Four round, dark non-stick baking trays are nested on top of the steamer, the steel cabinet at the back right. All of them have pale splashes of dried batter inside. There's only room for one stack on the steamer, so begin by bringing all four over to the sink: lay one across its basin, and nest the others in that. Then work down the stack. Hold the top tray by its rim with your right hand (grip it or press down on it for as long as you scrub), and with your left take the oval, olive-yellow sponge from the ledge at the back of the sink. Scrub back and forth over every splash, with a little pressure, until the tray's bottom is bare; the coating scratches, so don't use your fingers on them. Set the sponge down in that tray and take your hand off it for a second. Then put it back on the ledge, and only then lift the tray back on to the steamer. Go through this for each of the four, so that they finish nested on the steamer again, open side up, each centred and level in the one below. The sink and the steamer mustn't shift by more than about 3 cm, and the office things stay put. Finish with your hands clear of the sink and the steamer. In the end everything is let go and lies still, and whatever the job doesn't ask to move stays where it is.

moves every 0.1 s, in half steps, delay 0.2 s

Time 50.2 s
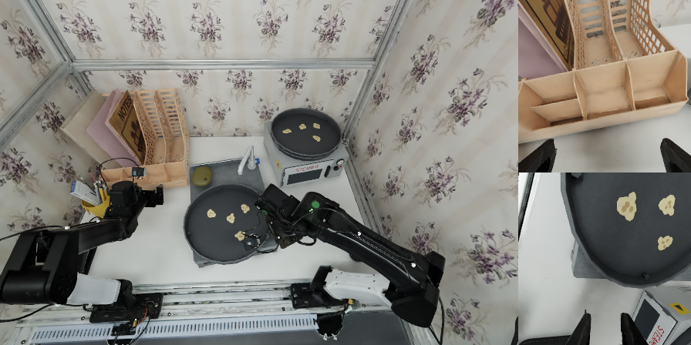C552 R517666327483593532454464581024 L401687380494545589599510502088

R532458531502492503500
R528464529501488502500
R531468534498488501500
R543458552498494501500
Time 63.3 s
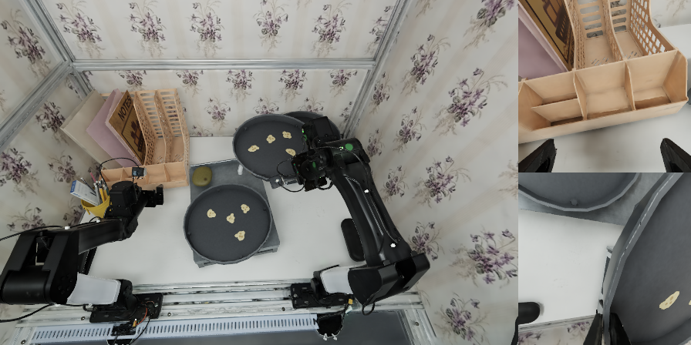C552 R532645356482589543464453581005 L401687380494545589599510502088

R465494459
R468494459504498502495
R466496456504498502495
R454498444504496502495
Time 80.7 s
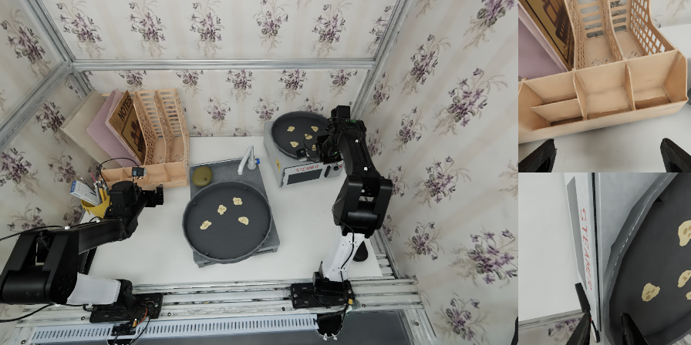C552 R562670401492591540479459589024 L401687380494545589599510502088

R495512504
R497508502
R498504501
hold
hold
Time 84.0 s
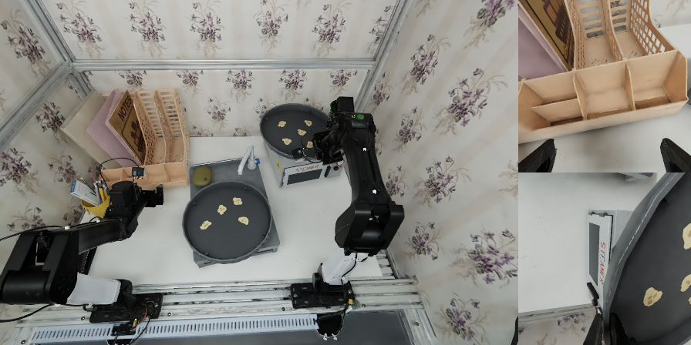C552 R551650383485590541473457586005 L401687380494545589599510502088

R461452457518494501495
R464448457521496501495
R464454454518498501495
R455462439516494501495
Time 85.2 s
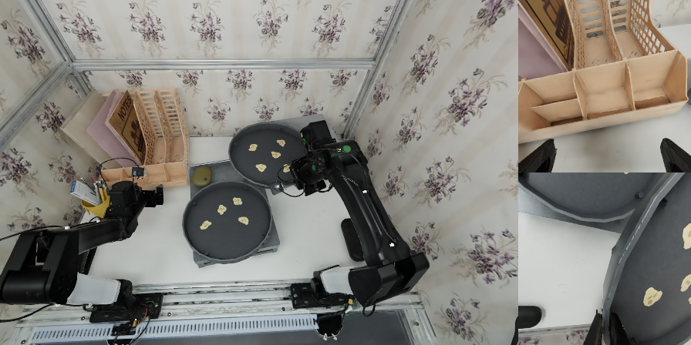C552 R530649353479590537459457581005 L401687380494545589599510502088

R470468452512500503495
R476466456514502505495
R474468454514504505495
R462472441514502505495
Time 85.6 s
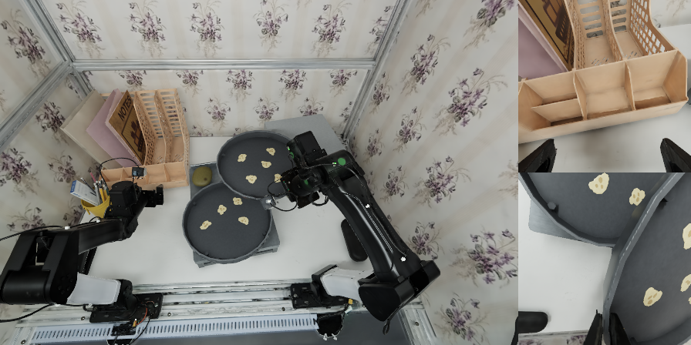C552 R525648344477591535455458579005 L401687380494545589599510502088

R473472455512502506495
R477470457513506507495
R474470457513508507495
R461470444515504506495
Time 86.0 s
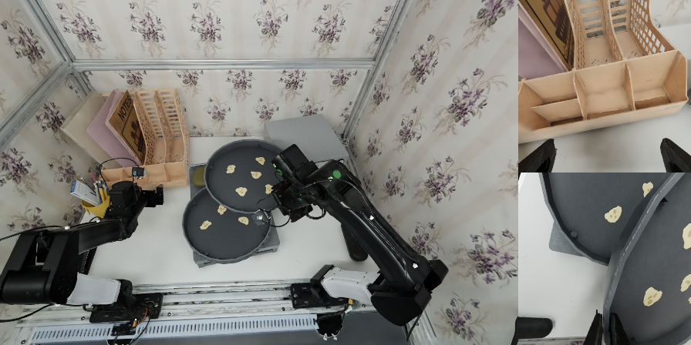C552 R518648333477591534450459576005 L401687380494545589599510502088

R473470462513504507495
R479470466512510509495
R475468464513510510495
R462466448513506510495
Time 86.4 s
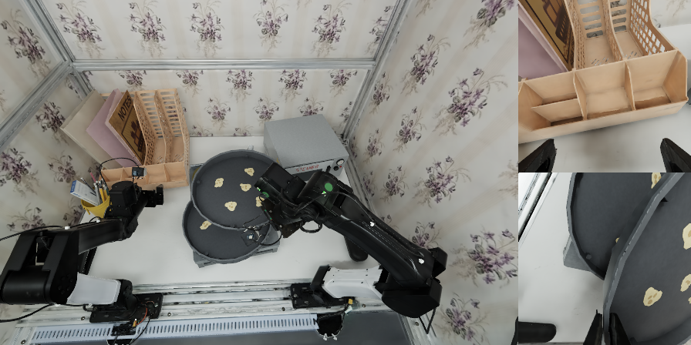C552 R512649323477592532445461574005 L401687380494545589599510502088

R469466466513506513495
R469470473513510513495
R464474470513510513495
R453480456513504513495
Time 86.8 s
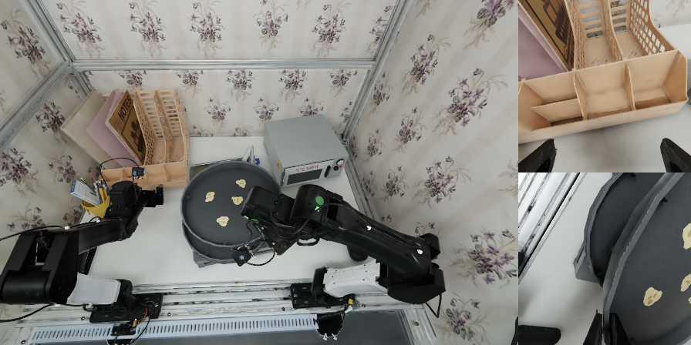C552 R507650314477593530441462572005 L401687380494545589599510502088

R453504463510506513495
R462524481508514514495
R471538495508520514495
R472522504509518515495
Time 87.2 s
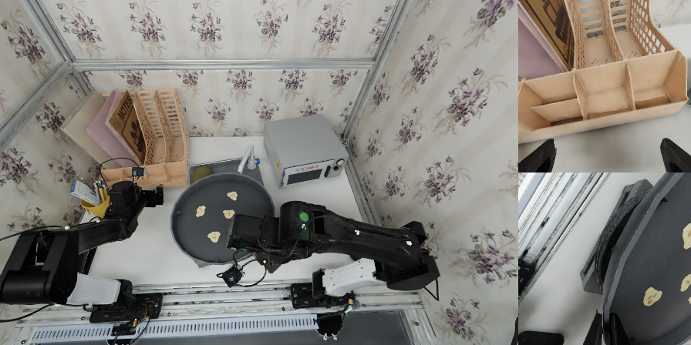C552 R502656304480594528438465570005 L401687380494545589599510502088

R469510509510514520495
R468504515512512521495
R472510516512510519495
R477504516512508519495
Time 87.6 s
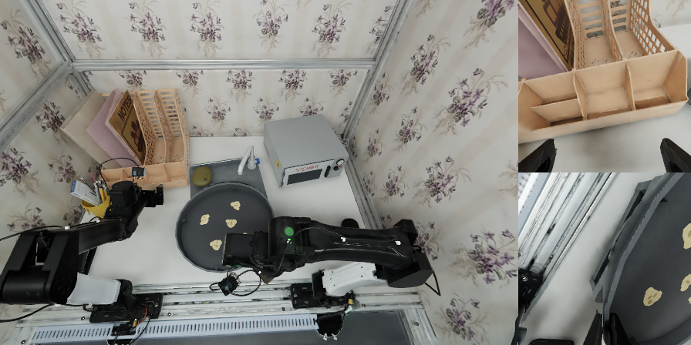C552 R501663303482594528441467573005 L401687380494545589599510502088

R474496515512508519495
R474488515512506521495
R478488514512506519495
R484490515511504517495
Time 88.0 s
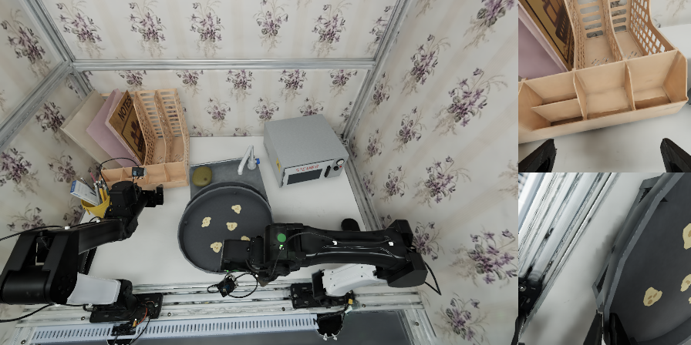C552 R500668303482594529443466575005 L401687380494545589599510502088

R487490513510504513495
R490492513509504511495
R491488512510504510495
R494486512509504508495
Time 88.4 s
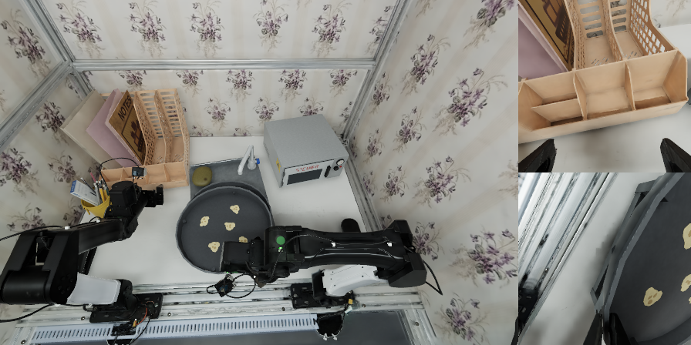C552 R499670303480593530444464575005 L401687380494545589599510502088

R496484511509502508495
R497482510509502508495
R497482510509502508496
R497482510508502507495
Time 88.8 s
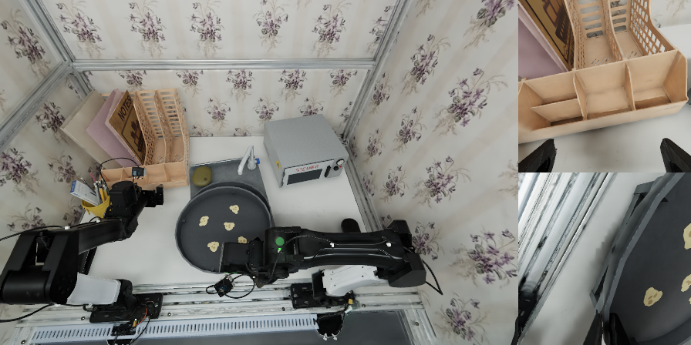C552 R498671303479593530445464575005 L401687380494545589599510502088

R497482510508502507495
R497482510508502507495
R496482508506502508495
R495486506505502506495
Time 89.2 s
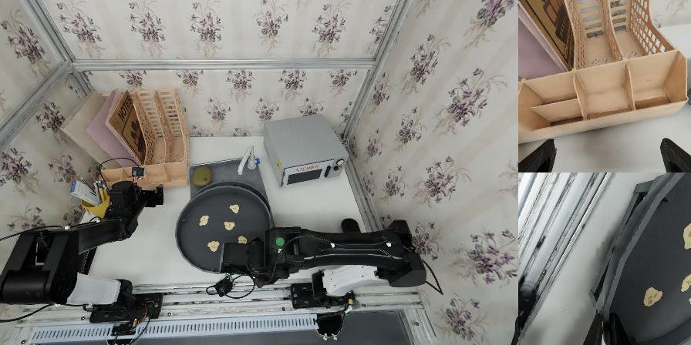C552 R499670304479592532445462574005 L401687380494545589599510502088

R494490505
R494494502
R494494499
R494496499
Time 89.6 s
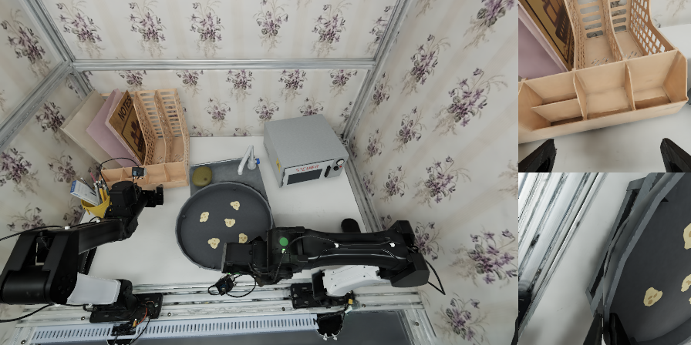C552 R499669304478591534446460574005 L401687380494545589599510502088

R494496499
R494498499
hold
hold
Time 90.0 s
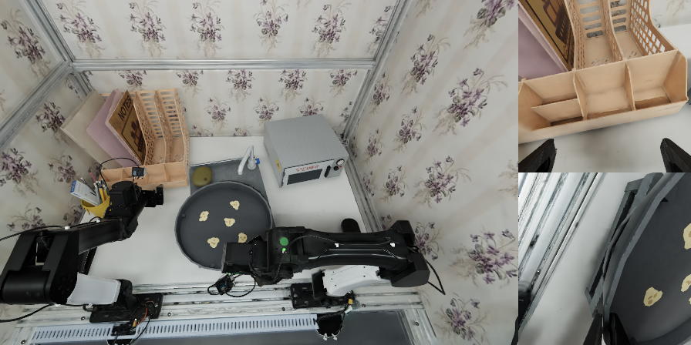C552 R498669304477591534447459574005 L401687380494545589599510502088

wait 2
R498506507499500498495
R499510516498500497495
R501512527
R503516530496498495495
R504518528496494495495
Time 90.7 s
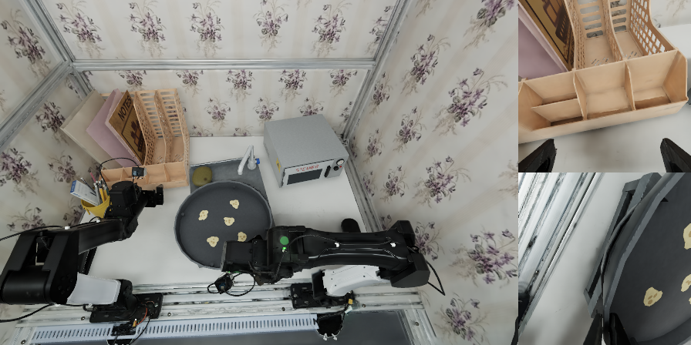C552 R498668306477591534448459575005 L401687380494545589599510502088

R503518513495492494495
R505520509495492494495
R506520508494492495495
R507518512495494496495
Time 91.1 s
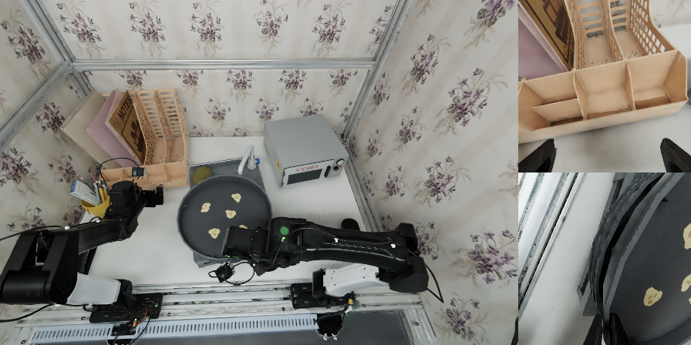C552 R498668311477591535449459575005 L401687380494545589599510502088

R509518511495494496495
R509518511495492496495
R507516509496494498495
R508514507498496497495
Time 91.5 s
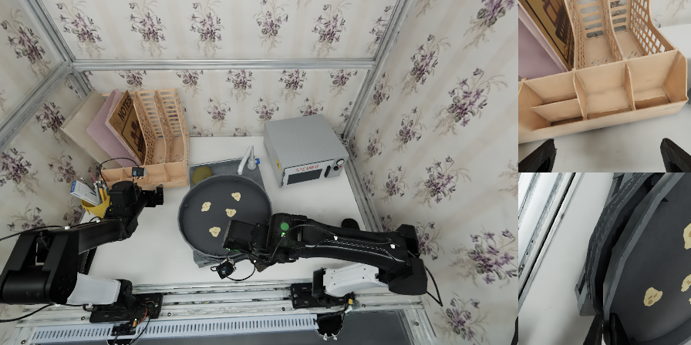C552 R499669313478592533447460575005 L401687380494545589599510502088

R503512498496494498495
R504512495496494498495
R504512495496496498495
R504512495496496498496
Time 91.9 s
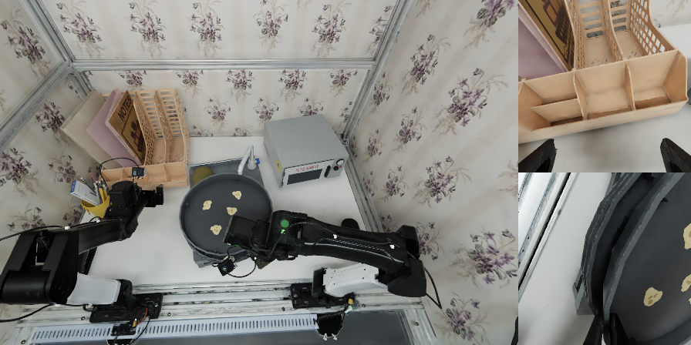C552 R499669314478592534447460575005 L401687380494545589599510502088

R504510495
R503508498
hold
hold
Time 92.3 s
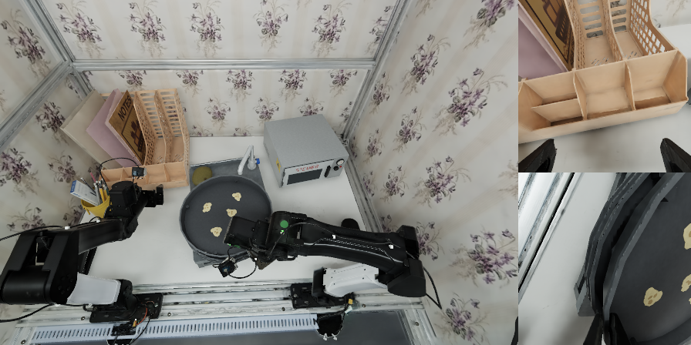C552 R500671314479592532445462575005 L401687380494545589599510502088

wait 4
R502504499
R504510499497500500495
R504516499
R502518499
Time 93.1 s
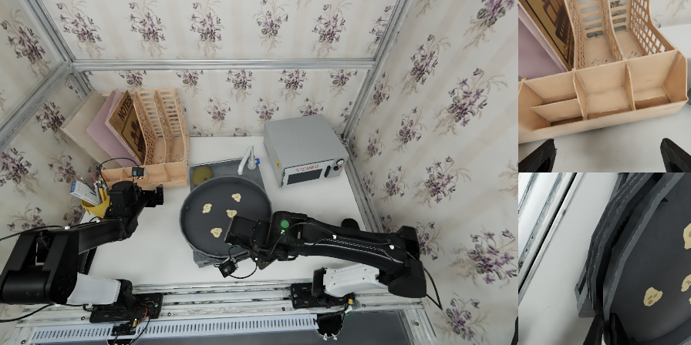C552 R500671314479592532445462575005 L401687380494545589599510502088

R499514498
R497514500
R497518500
R497518500
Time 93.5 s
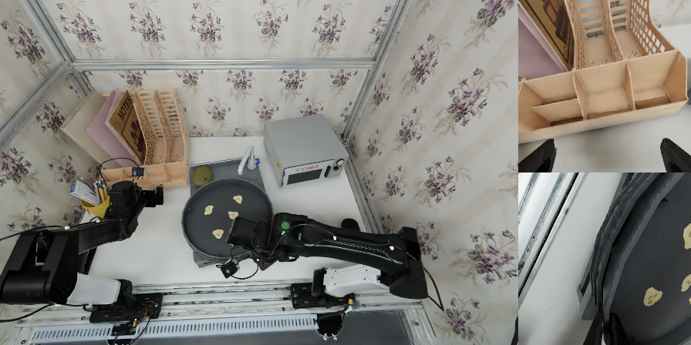C552 R500673314478593531446462575005 L401687380494545589599510502088

R499512498
R500508497
R502506496
R502506496
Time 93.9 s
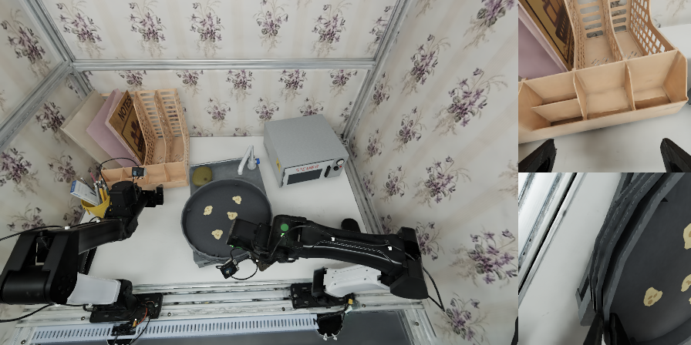C552 R500675314478592532446461575005 L401687380494545589599510502088

R502506496
R502506496
R502506496
R502506496
R503506498
R503506498
R503506498
R503504498
R503504498
R503504498
R504504499
R504504499
R504504499
R503504498
R503504498
R503502498
R503502498
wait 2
R503502500
hold
R502502499499500498515 L510484497492500499500
R503502498499500498515 L521466494483500498500
R502500499499500498513 L534440491471500495500
R500496503 L543424487462498494500
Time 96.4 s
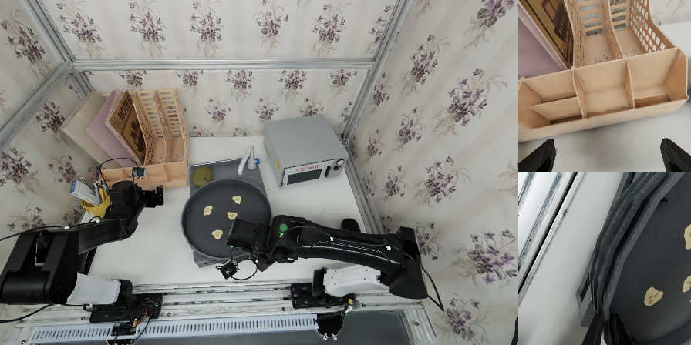C552 R500676314479593530445463575019 L403685380496548588600510500088

R498496504 L534450479459496496500
R497494502 L538480468446494496500
R497494502 L542500462435494498500
R497494502 L533506467445494497500
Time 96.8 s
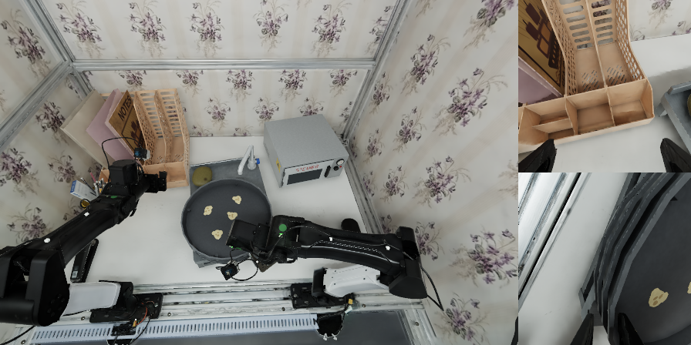C552 R500676313480593530445464575019 L410670382498555583600507497088

R494494502506500505500 L540512477445492497500
R491494502509500508500 L548528478440492498500
R491494502509500508500 L541528484449492499500
R494496502509500508500 L550526489452494500500
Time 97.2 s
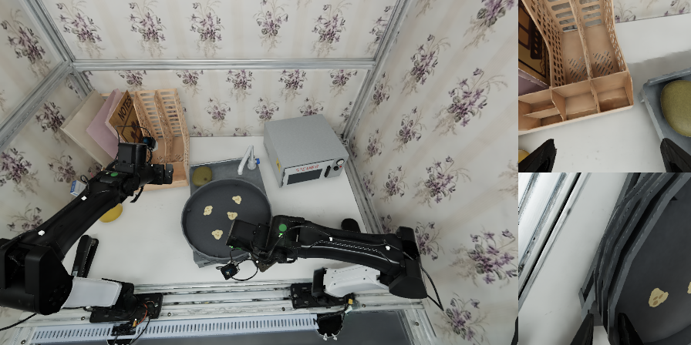C552 R500676314479593531445463575019 L421666384501574567600503495088

R495494504506502508500 L550530489449492499500
R495494504505502506500 L547524499454492500500
R494494502505500506500 L557530499453494498500
R494494502505500506500 L557534491452494500500
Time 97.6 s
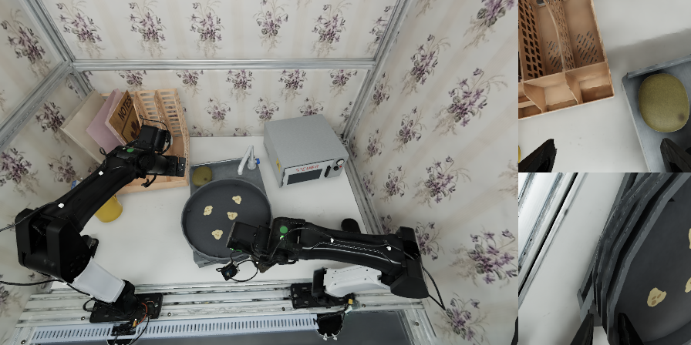C552 R500676314479592532446461575019 L429667387502584554600501495088

R496496501 L560530496452494500500
L542530485462496499500
L529538472468496502500
L520538467474496502500
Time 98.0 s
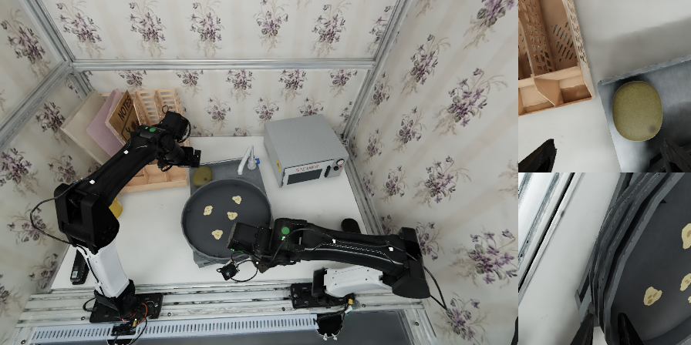C552 R500676314476591534447459574019 L440669392503591540600499495088

L524532482481496502500
L525532490484496502500
L523530490486496501500
L517526489486496501500
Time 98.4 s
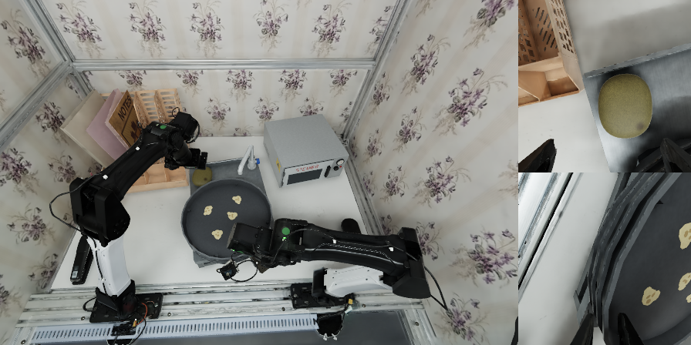C552 R499676314476591534447458574019 L444673390502594533600499496088

L513522490488496501500
L514522492488498501500
L514524492488498501500
L514524492488498501500
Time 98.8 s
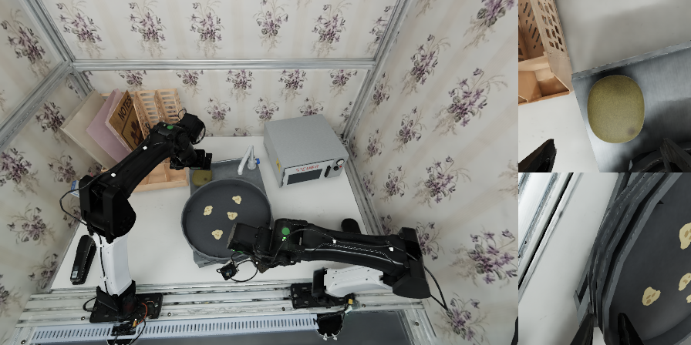C552 R499676314476591534447458574019 L446675391503595532600498497088

L509520488490498503500
L503516488490498503500
L499514486490498503500
L497512487490498503500
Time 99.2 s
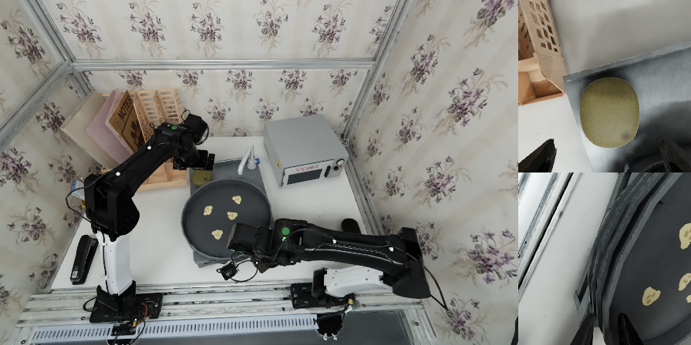C552 R499676314476591534447458574019 L448676391503595531600498496088

L497514487490498503500
L497514487490498503500
L499514488491498502500
L500510490494498502500
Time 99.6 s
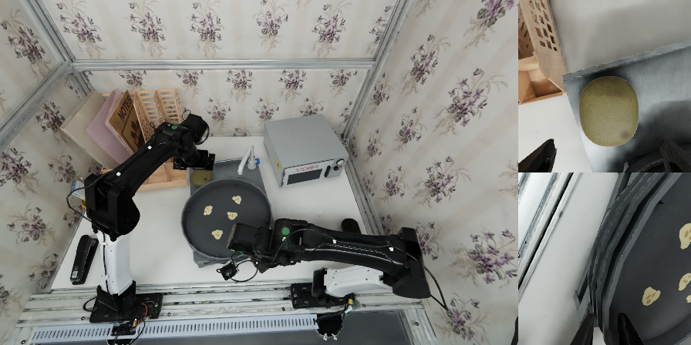C552 R499676314476591534447458574019 L448677390502596529600499497088

L501504494
hold
hold
hold
